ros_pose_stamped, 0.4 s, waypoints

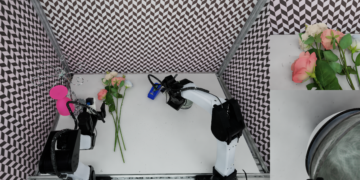R 400 -176 91, 27 -29 -92, 65 -65 40, 2. L 381 296 133, 98 -10 -16, -9 -99 4, 66. Camera -111 82 873, 62 0 -78, -1 -100 -1
right_pose: {position: {x: 0.4000, y: -0.1759, z: 0.0912}, orientation: {x: 0.905, y: 0.375, z: 0.069, w: 0.190}}
right_gripper: {position: 0.0020}
left_pose: {position: {x: 0.3808, y: 0.2957, z: 0.1333}, orientation: {x: 0.762, y: -0.021, z: 0.645, w: 0.047}}
left_gripper: {position: 0.0663}

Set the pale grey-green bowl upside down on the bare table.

right_pose: {position: {x: 0.3955, y: -0.1545, z: 0.1766}, orientation: {x: 0.920, y: 0.359, z: 0.116, w: 0.106}}
right_gripper: {position: 0.0000}
left_pose: {position: {x: 0.3625, y: 0.2209, z: 0.1605}, orientation: {x: 0.774, y: -0.097, z: 0.568, w: 0.261}}
left_gripper: {position: 0.0664}
